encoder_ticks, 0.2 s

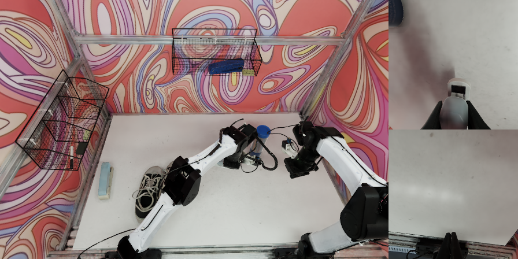R joints 0 88 74 -76 0 -9, 260 -301 147, -1 0 -100, 17 -99 -1, 0. L joints -50 145 139 -73 -7 55, 366 -81 76, 22 -6 -97, -95 22 -23, 27. Camera -132 95 884, 65 -2 -76, -2 -100 0
2050,3047,2888,1179,2049,1946,0,1483,3694,3628,1215,1964,2678,27

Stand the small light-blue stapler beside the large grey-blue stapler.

2050,3047,2888,1179,2049,1946,0,1483,3707,3636,1213,1967,2679,0
